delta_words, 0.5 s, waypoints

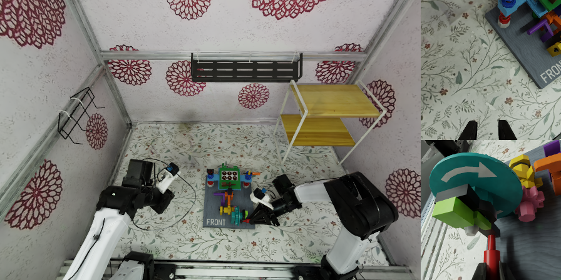R 158 791 257, -87 41 -28, -4 51 86, 14. L -152 647 296, 33 85 42, 78 0 -62, 18. Camera 833, -1 76 65, 100 1 0

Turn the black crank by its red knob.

R left 5 up 45 near 45 tipnear 1 cw 4 tipleft 2 close 14 L right 0 close 1
